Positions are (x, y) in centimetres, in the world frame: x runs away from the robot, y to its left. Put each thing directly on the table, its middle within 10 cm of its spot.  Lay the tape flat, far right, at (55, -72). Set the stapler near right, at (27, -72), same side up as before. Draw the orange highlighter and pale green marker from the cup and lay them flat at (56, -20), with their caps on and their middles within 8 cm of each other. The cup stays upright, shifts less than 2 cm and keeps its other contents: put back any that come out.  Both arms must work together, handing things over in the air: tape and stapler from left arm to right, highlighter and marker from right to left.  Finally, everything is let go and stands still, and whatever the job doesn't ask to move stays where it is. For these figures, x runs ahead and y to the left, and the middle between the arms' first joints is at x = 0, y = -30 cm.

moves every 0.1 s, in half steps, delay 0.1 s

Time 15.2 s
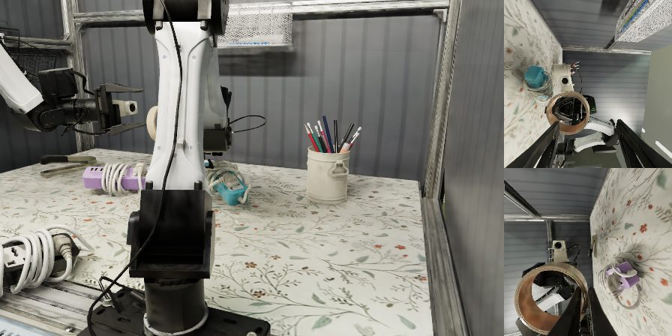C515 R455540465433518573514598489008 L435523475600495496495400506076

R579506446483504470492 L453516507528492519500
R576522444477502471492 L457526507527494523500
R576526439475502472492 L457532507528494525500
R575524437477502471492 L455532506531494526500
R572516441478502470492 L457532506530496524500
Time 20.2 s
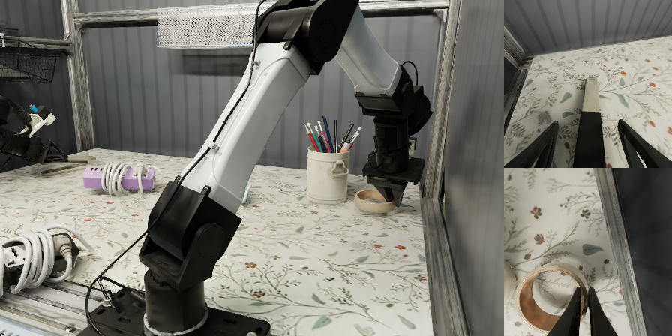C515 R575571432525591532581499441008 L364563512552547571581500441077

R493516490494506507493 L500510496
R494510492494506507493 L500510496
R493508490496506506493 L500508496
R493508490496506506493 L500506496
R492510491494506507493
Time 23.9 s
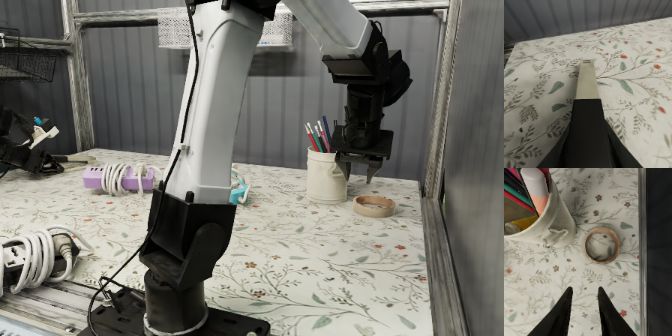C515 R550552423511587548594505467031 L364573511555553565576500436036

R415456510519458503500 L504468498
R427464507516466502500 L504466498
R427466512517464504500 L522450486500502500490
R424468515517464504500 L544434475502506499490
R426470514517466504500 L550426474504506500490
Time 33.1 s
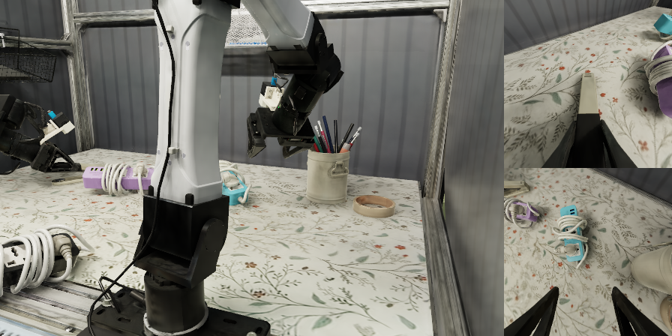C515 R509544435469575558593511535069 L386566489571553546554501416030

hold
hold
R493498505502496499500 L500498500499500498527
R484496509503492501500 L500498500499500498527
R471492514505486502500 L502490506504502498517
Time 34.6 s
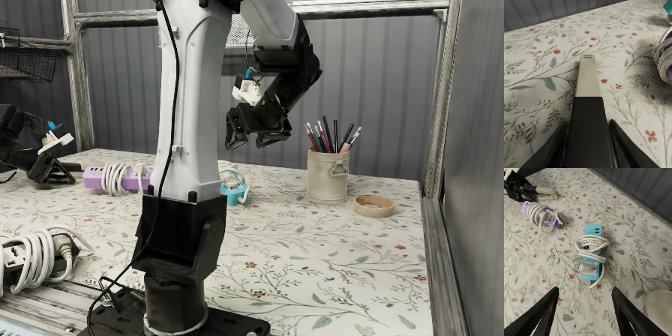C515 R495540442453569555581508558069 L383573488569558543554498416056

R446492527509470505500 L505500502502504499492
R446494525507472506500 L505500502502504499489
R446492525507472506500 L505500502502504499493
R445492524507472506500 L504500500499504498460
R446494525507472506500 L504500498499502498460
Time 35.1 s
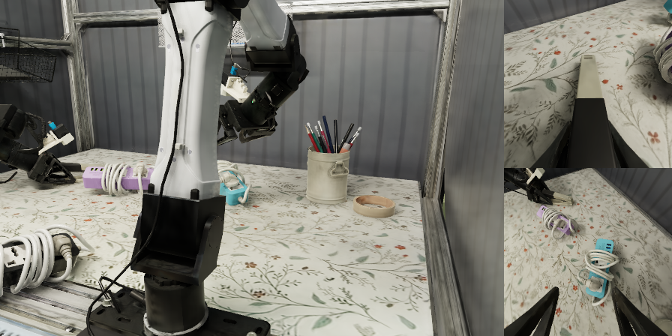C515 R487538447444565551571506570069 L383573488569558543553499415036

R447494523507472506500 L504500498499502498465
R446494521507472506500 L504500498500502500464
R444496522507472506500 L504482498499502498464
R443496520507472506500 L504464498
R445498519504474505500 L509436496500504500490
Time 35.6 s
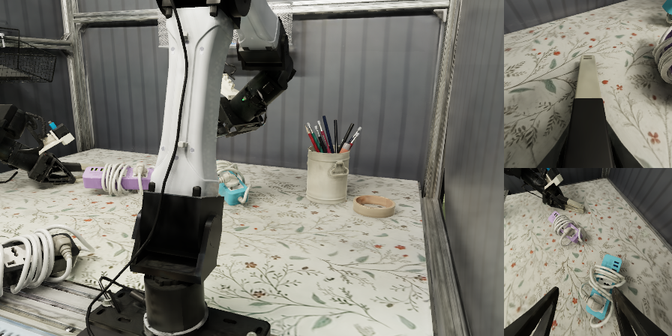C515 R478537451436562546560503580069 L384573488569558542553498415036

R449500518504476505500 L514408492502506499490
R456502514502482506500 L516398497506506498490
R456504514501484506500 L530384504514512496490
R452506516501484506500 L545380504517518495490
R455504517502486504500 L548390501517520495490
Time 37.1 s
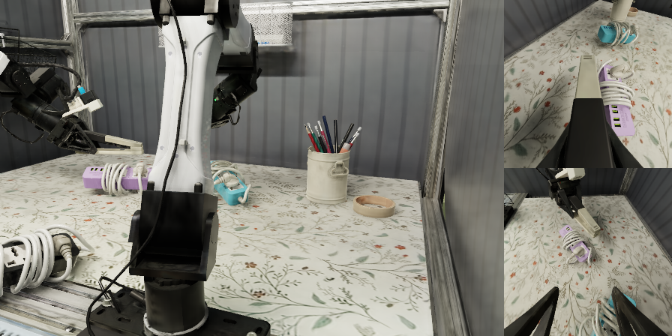C515 R462536457428558539548499588069 L409551477578563506511495401036

R489520505494498501500 L584444466509546485490
R491516504 L575446472509542485490
R493504503 L572448469506540484490
R497494503 L563450469504536485490
R502492504 L557452471504534485490
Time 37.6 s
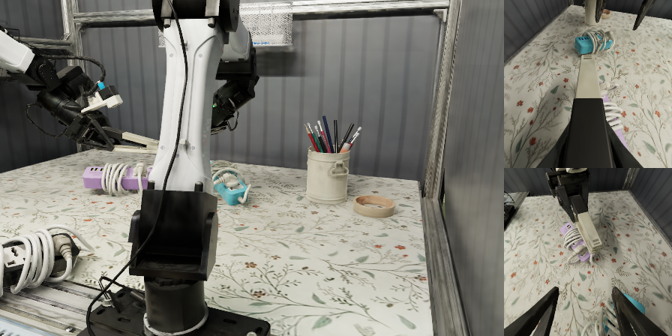C515 R461539458428558537547502588069 L421549473578562489489496401036

R501496502 L554452473504532485490
L542454476504526485490
L536456478503522486490
L533456480503520486490
L533456481502518484490
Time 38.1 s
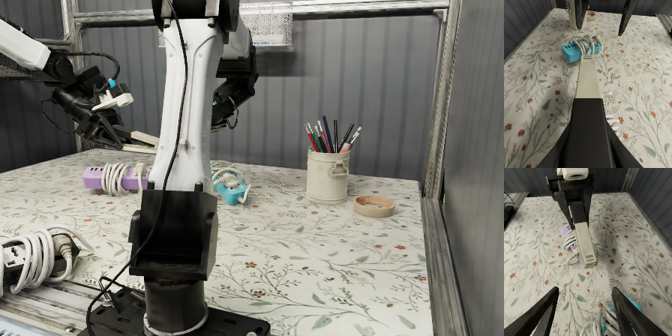C515 R461538458428558537547501588069 L427548470575563480477496403036

L534454483502518484490
L534454483502518484490
L534454483502516484490
L530456483502514484490
L523458483502512484490
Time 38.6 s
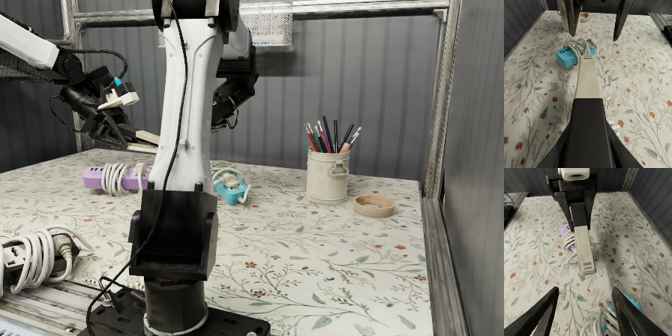C515 R461539458428558537547501588069 L430547469574563475470497405036

L521458489502510484490
L520458491502508484490
L518458492502508484490
L518458492501508482490
L517462493500506485490
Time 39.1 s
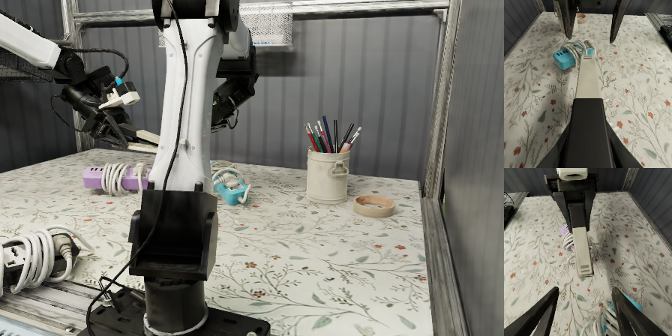C515 R461539458428558537547501588069 L431545468575561473468498405036

L512470493500504489490
L507478497501502493490
L504484500
L501488502
L500490504
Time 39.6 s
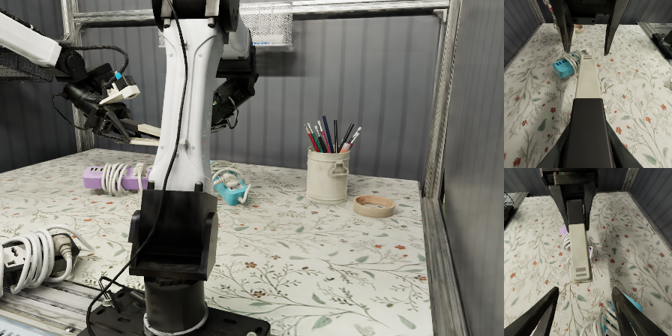C515 R461539458428558537547501588069 L433543467576557471466498406036

L500490504
L499492503
L499492503
L499492503
L498492501
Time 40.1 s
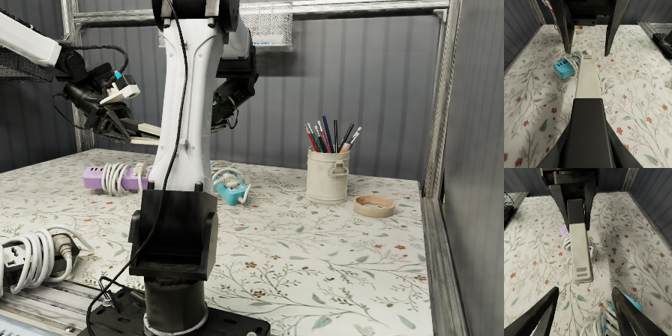C515 R461539458428558537547501588069 L433542467577557471466499406036

L498496501
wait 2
L498506501
L498504501
L498504501
L498504501
L500504500
L500504500
R475504508500494500500 L500504500
R450508515502488499500 L498504501
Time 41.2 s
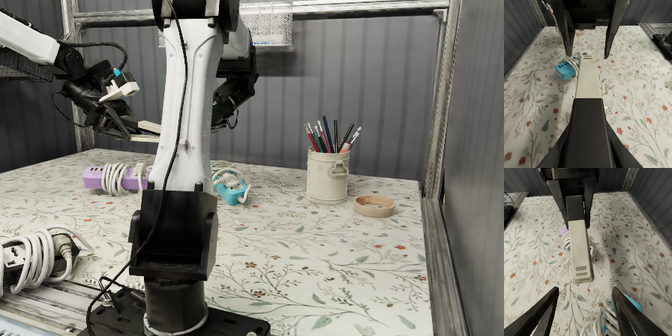C515 R461539458428558537546501589069 L433541467577557472466500406036

R426510525502482499500 L498504501
R418512531502480499500 L498504501
R442508527502486499500 L500504500
R465506519502492499500 L500504500
R481504512 L500504500
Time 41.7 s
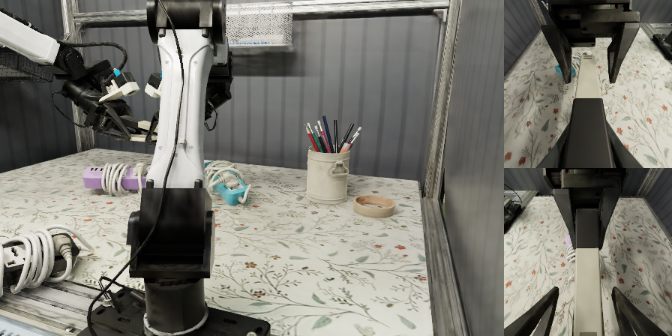C515 R446541462424558528535500594069 L433541467577557472466500406036

R491502510500498500495 L498504501
R495500509500500500495
R497500508502500499487
R500500504500500500489
R500500504502500499481
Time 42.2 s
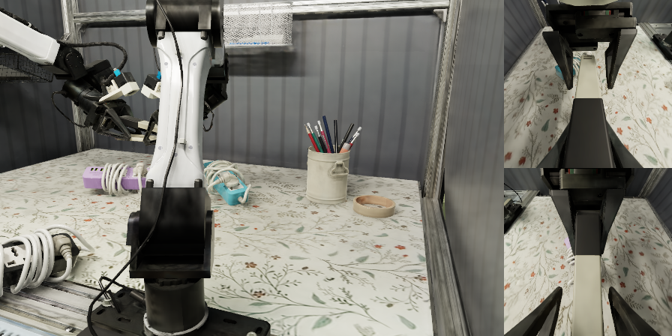C515 R445541462424558528535500594054 L433541467577557472466500406036

R500500504502500499486
R500500504500500500460
R500500504500500500460
R498498501501500502466
R498498501501500502466
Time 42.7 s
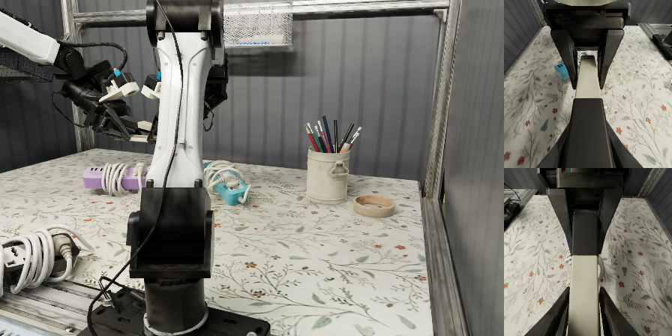C515 R445541463424559528535500594035 L433541467577557472466499406036

R498500501501500502466
L501502502500500500528
L501502502500500500528
L500502500500500500526
R497492499
R497488499 L498504496
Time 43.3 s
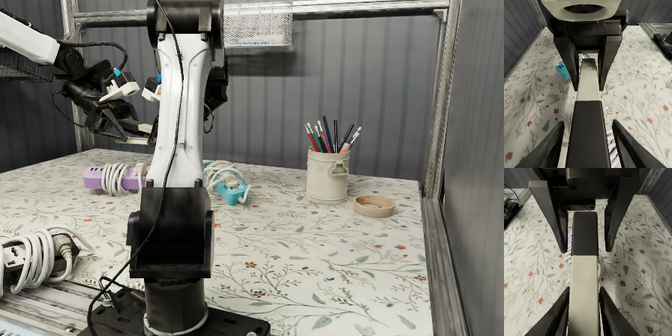C515 R445543463425559528536501593035 L433541468577557472466500406063

R497488499 L498504496
R497486499 L498504496
R498484501 L499504498
R498484501 L497504499
R520480491 L476504506497494503500
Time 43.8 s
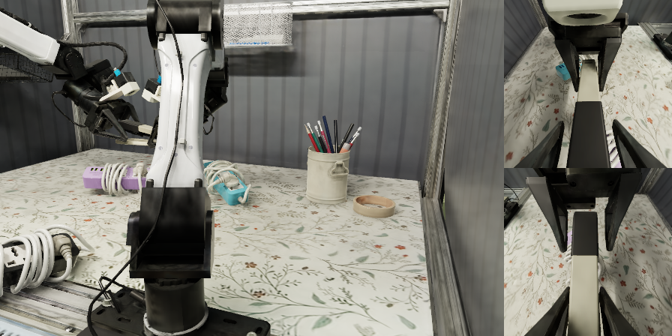C515 R445544463425559528536501593035 L433541468577557472466500406063

R543476484 L456504514497488503500
R566474465503506501490 L444504515495486504500
R582472452501514502490 L437502520495484504500
R580470448503516501490 L449500518497486503500
R572466450505522502490 L467502503497492503500
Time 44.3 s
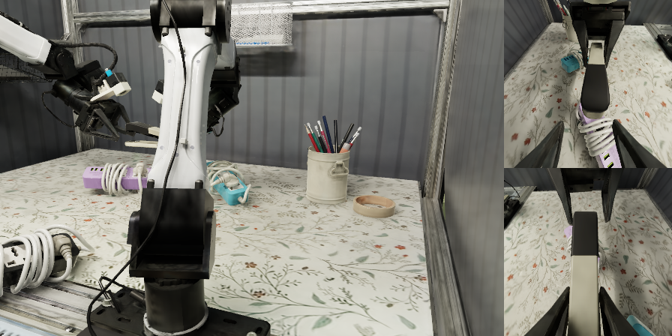C515 R455543457426560531541503591035 L425541472579557477474498404063

R565472448507528501490 L481506495
R560480448507530501490 L491504493
R565480455507534501490 L491506493
R573480462508538499490 L491506493
R574486464506538498490 L491506493
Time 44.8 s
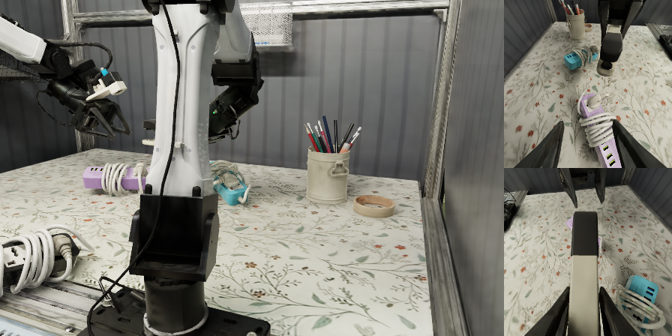C515 R466541444431558544555503583035 L424541472579557478475498403063

R577488462505540496490 L491504495
R579492460505542496490 L495502498
R575494461504540494490 L496500502
R578498458504540494490
R580498459504542494490
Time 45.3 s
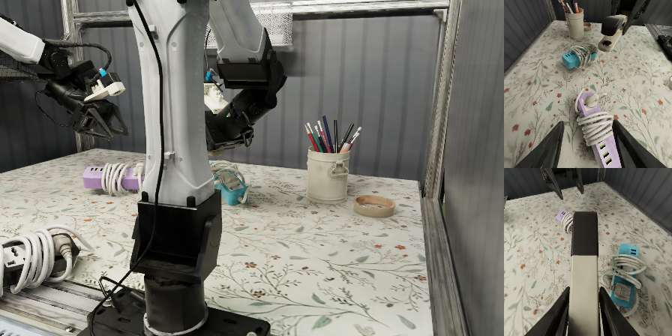C515 R478541433443558559573502568035 L423541471579558478475497403063

R579502460502540495490
R578504458502540495490
R579506455502540495490
R577508456502540495490
R578510454502540495490
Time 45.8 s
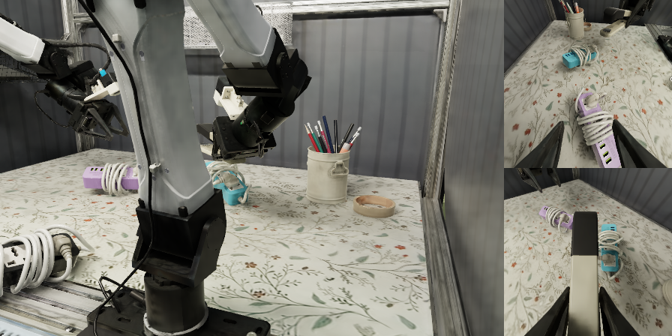C515 R490542422459558571587502549035 L423541471579558478475497403063

R578512454501540493490
R576514454499538494490
R577516452499540494490
R578518449499540494490
R575518451499538494490
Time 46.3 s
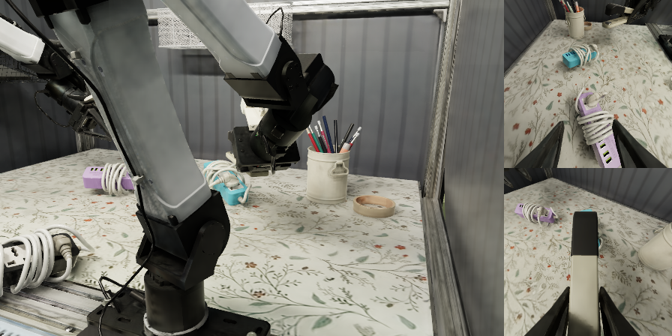C515 R502545411476557578596502527035 L423542471578558478475497403063

R575520451499538494490
R576520448499538494490
R574522449499538494490
R575522446499538494490
R575520446501536493490
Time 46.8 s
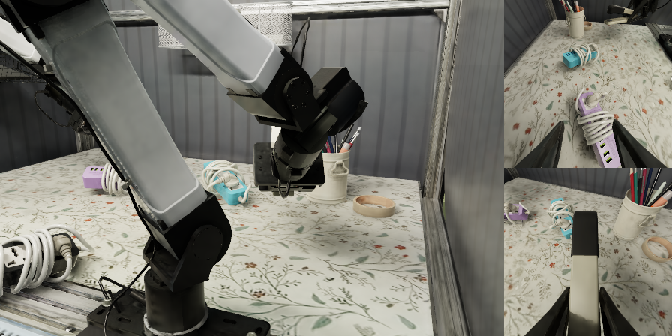C515 R515550401496558581600503503035 L423542471578558478475497403063

R571518448501534491490
R569526449501532491490
R566534450501530491490
R553530462501524493490
R541546474499516494490
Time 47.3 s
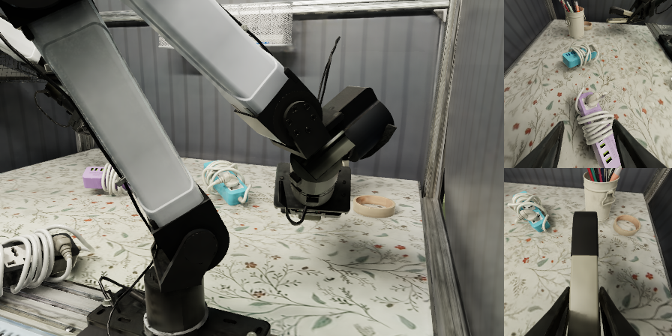C515 R526557390515559580598503480035 L423542471578558478475497403063

R535558485501510491490
R530574489501508491490
R527576493501506491490
R530548498503504486490
R535526500503504481490
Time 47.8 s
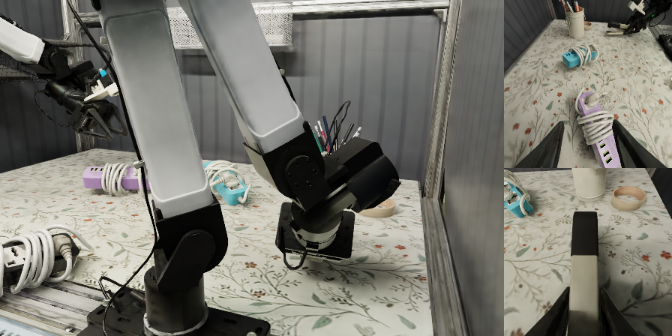C515 R526572388514561578597508477035 L423542471578558478475497403063

R535504500504502479490
R528498499502502484490
R520498496500504489524
R513502494499504494524
R510504493498504496521
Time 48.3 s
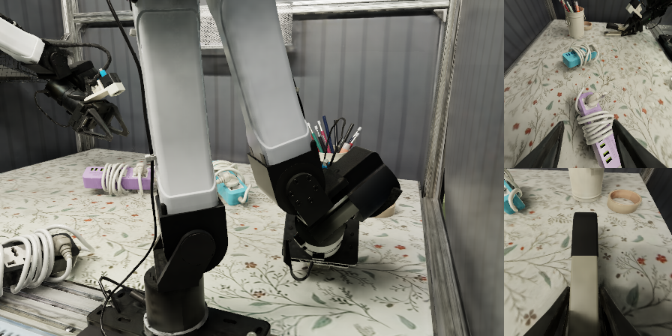C515 R530571389519556580597500477057 L423542471578558478475497403063

R505510491
R502514488495504504500
R500516489495504504500
R499514492495504504500
R496510495
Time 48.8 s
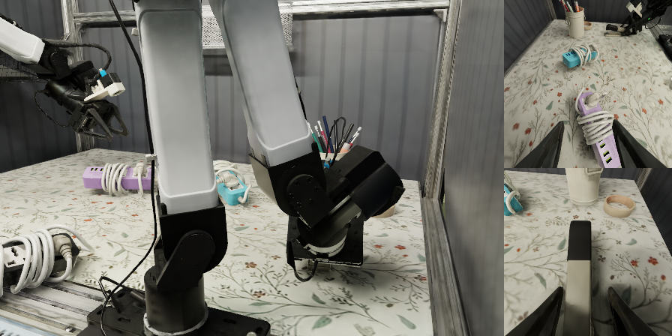C515 R531572389520556580597499476057 L423542471578558478475497403063

R497482497
R497456497
R500426500
R502410504
R496422502497500508500
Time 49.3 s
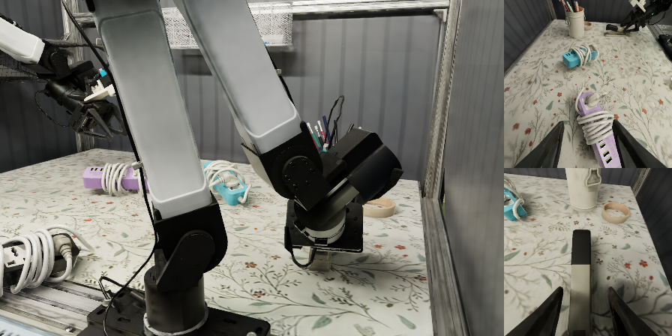C515 R532561389523555580597495476057 L423542471578558478475497403063

R491436519492506512461
R492448536491510515461
R495460539493512514480
R511462550493520509500
R521464559492526506500
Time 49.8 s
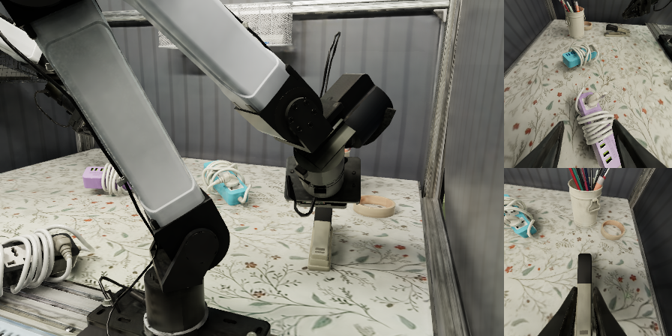C515 R531552395522559578597497474019 L423542471578558478475497403063

R525462570492526501500
R538458573493532499500
R545456574494534496500
R543454575496534495500
R544448577497534493500
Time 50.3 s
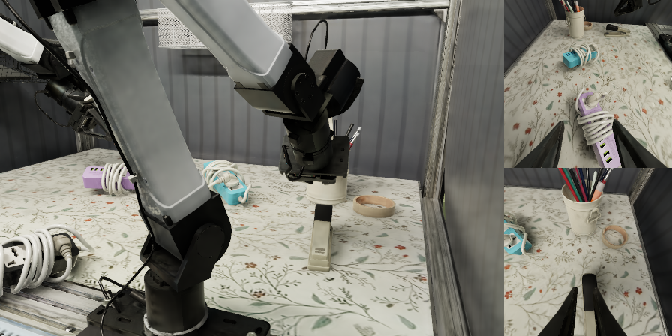C515 R532548410528566570594497466019 L423542471578558478475497403063

R544448577497534493500
R540450574498532494500
R536454574496532495500
R532458574496532495500
R528460571494530496500
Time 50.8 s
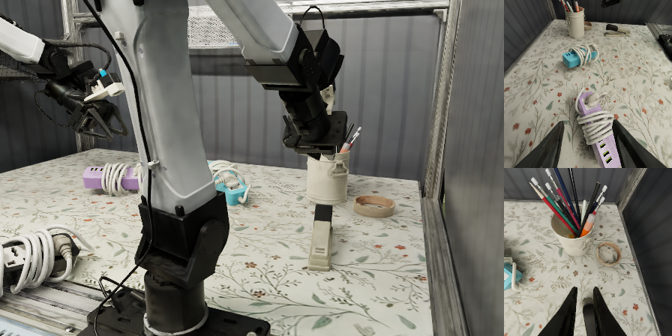C515 R537541426539567563589492454019 L423542471578558478475497403063

R528458571494532496500
R530458570494532496500
R527460569494530496500
R525462568494530496500
R522464567492530497500
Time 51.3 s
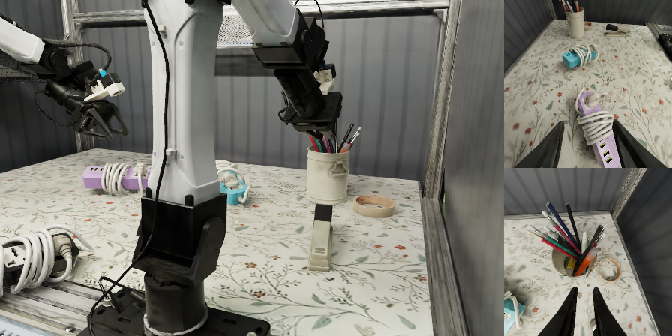C515 R541535443547569554582489443019 L423542471578558478475497403063

R519466564492528497500
R514476538495522498500
R515488526493520499500
R518498521493518499500
R520496533495516498500
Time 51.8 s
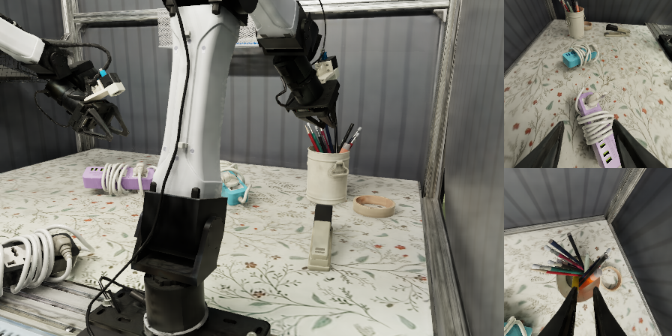C515 R545532453553571546575486435019 L423542471578558478475497403064

R515498530495514498500
R509494520497512497500
R508494514498510496500
R508498509498508496500
R512500512500508496500
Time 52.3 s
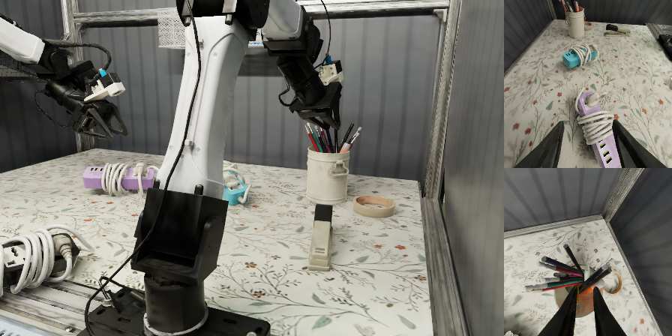C515 R547534456554573541572484433019 L423542471578558478475497403064

R513502514501506497500
R514500513501506497500
R514496513503506497500
R511490511503506497500
R508488509503506497500
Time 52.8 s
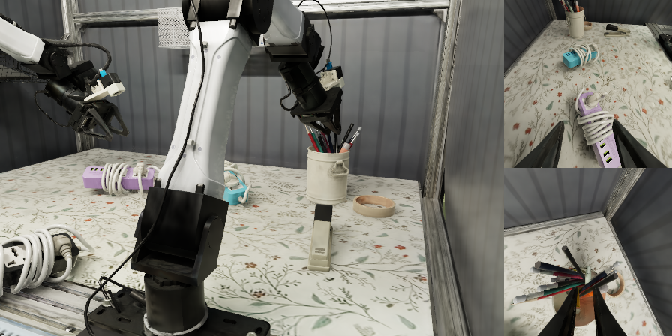C515 R548537458554574539572483433019 L423542471578558478475497403064

R507484510505506496500
R506486508505506496500
R505488507503506497500
R507488506502504495500
R507488506502504495500
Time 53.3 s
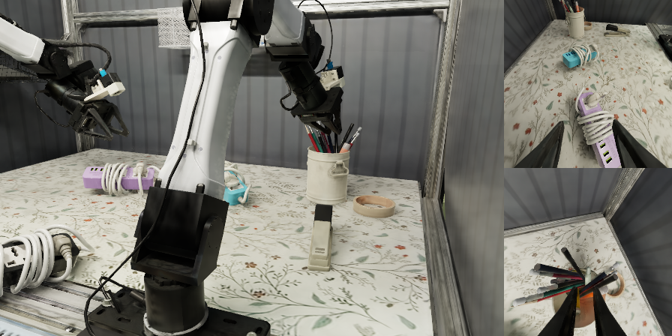C515 R549536458555574539571483432019 L423542471578558478475497403064

R505492502
R503496503
hold
hold
hold
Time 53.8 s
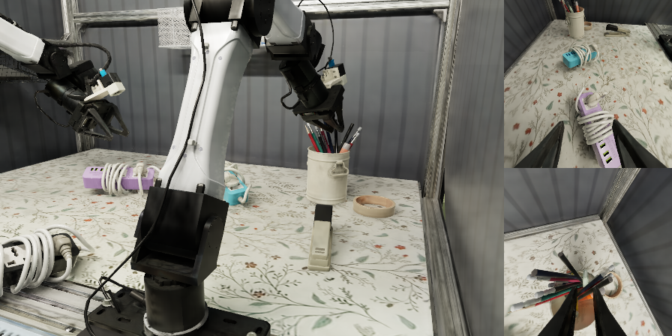C515 R550535458557573538570482431019 L423542471578558478475497403064

hold
hold
R499498503
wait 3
R505500507498498505500
R510504513494498511500
R517516514492498512500
R511534506490498513500
R509546492488500512500
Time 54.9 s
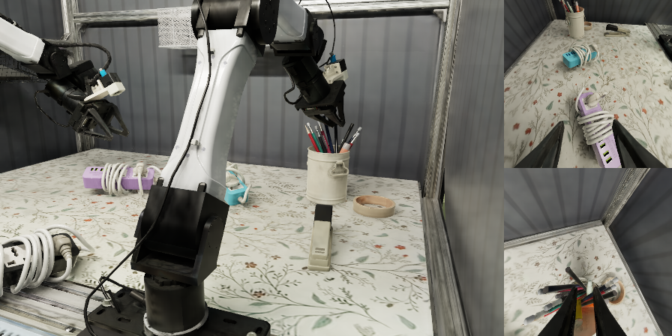C515 R551534464555573540571484431019 L423542471578558478475497403064

R511542489489502509500
R512532493492502508500
R513522494494502507500
R515520494496502506500
R511518491496502506500
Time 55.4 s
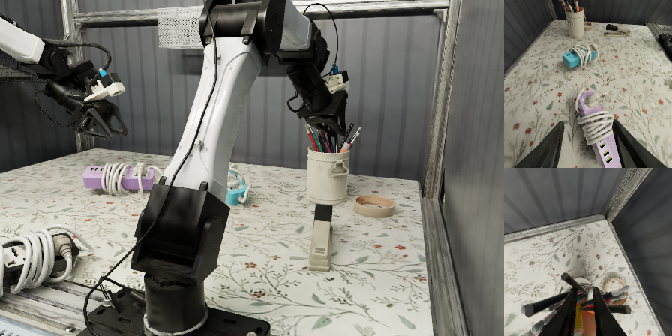C515 R553539464554576537571483431019 L423542471578558478475497403064

R511522491496502506500
R509524492496502506500
R509522492496500506500
R509518490496500506500
R507514491496500506500
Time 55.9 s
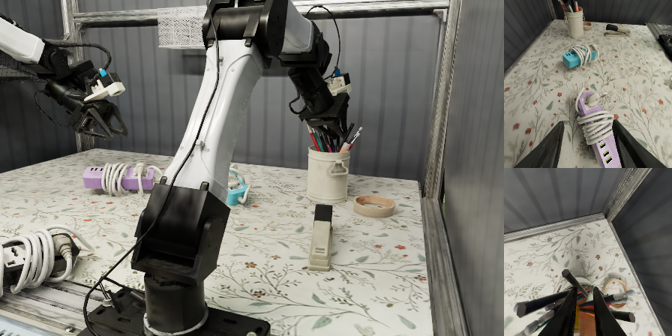C515 R553540464554576536571483431019 L423542471578558478475497403064

R507512491
R507512491
R505512491495500504495
R503512492496500502495
R500508496
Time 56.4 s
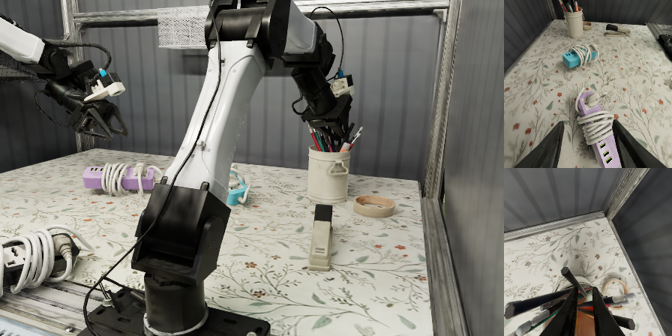C515 R555541464552577536571484431014 L423542471578558478475497403064

R498506496
R498506496
R498506496
R498506496
R498506496
R499504498
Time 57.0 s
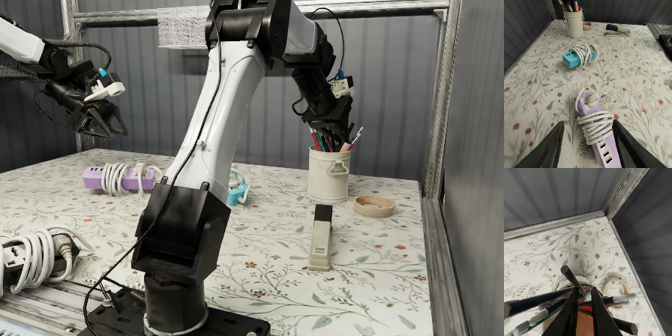C515 R554542463552578535571483431014 L423542471578558478475497403064

hold
R501494502
R501494502502500499495
R501494502502502499495
R501494502502500499494
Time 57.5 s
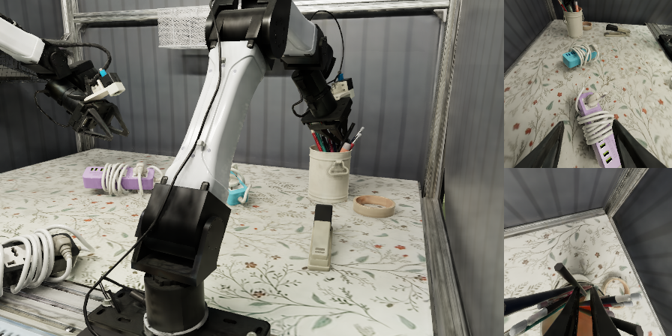C515 R554543463552578535571483432009 L423542471578558478475497403064

R501494502502500499495
R501494502502500499495
R501494502
R501494502
R501496502
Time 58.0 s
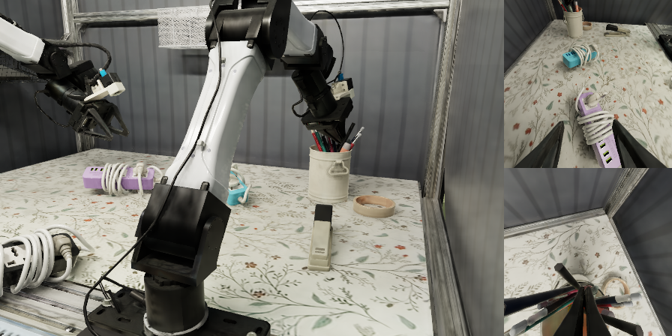C515 R554543463552578535571483432000 L423542471578558478475497403064

R500496500
R500496500
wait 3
R498484496
R498470494504500498500
R499454492507506495515
R500440489509514490515
R503436488507528486511
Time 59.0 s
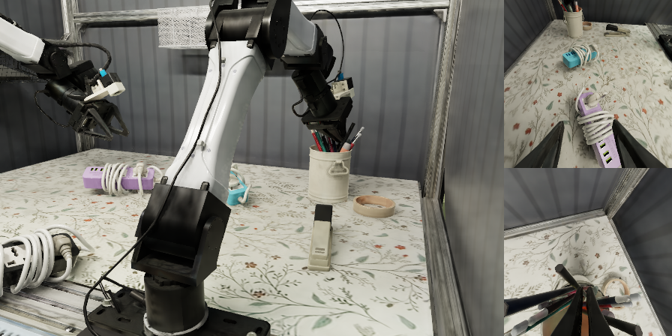C515 R555541463553577535570483430014 L423542471578558478475497403064

R506438489506540482500
R509450492504546479500
R507470495500550480500
R504514494492542486500
R505540491486534493500
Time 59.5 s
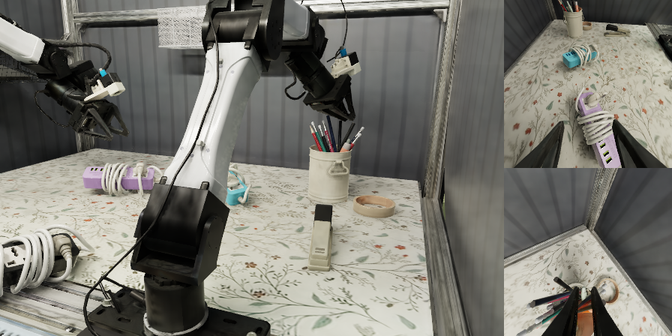C515 R558530464569568525549481415014 L423542471578558478475497403064

R503542486487524495500
R501530491489516496500
R497520497492510497500
R495520504495506498500
R493518505495504498500
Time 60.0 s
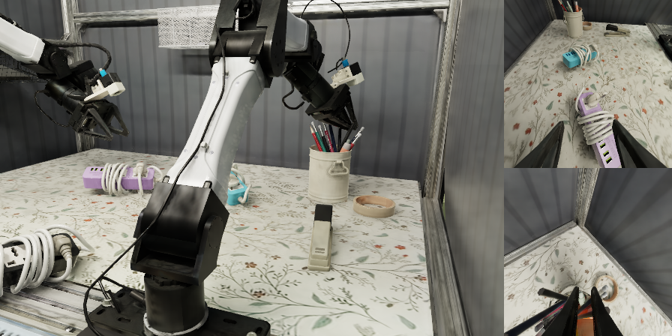C515 R560535462572568515540477411014 L423542471578558478475497403064

R491518504493502499500
R491514504495502498500
R491512504
R491512504
R491512504
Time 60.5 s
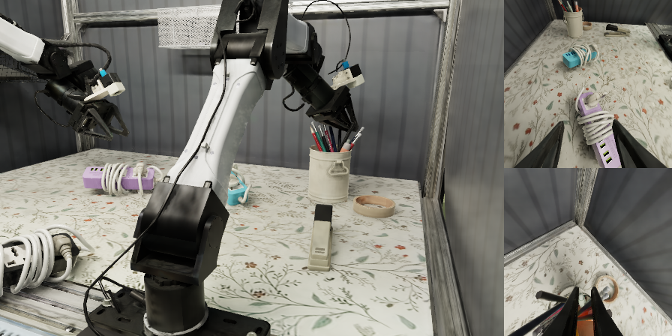C515 R560536462573567514539476411014 L423542471578558478475497403064

R491512504
R494508502
hold
R504496498
R504496498
